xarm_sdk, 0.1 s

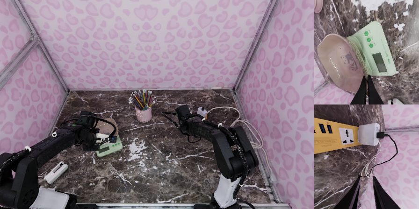R 388 -299 103, 49 -64 -59, 35 -48 81, 28. L 299 242 81, 32 -7 -94, -95 -1 -32, 5. Camera -132 -66 886, 64 2 -76, 1 -100 -2
right.set_servo_cartesian([388.2, -298.7, 102.7, 126.3, -0.8, 37.1])
right.set_gripper_position(258)
left.set_servo_cartesian([298.7, 241.9, 80.7, -161.2, -4.0, -90.6])
left.set_gripper_position(43)

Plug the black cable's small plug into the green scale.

right.set_servo_cartesian([387.1, -301.1, 123.3, 123.8, -14.6, 31.4])
right.set_gripper_position(261)
left.set_servo_cartesian([309.2, 204.8, 101.0, -156.8, -5.2, -97.8])
left.set_gripper_position(0)
